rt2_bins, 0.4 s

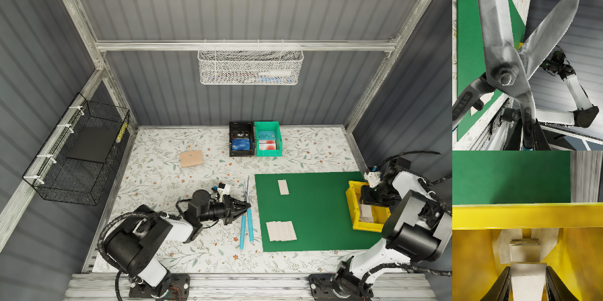R 282 -480 55, 14 -3 -99, -15 -99 1, 35. L 233 2 128, 20 -97 -16, 20 -12 97, 13. Camera -108 61 900, 61 2 -79, 0 -100 -2

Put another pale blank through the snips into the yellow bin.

0 128 128 129 128 129 129 192 128 128 128 128 128 128 255
